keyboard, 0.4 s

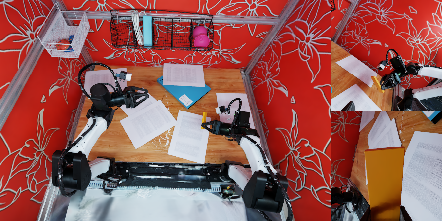R 220 793 339, -80 46 38, 57 80 22, 29. L -79 605 408, 98 -4 20, 13 -60 -79, 65. Camera 939, 1 88 47, 100 -2 0

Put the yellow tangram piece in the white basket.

R> a35 r22 w10 i5 q7 j3 x14 L> w1 x1
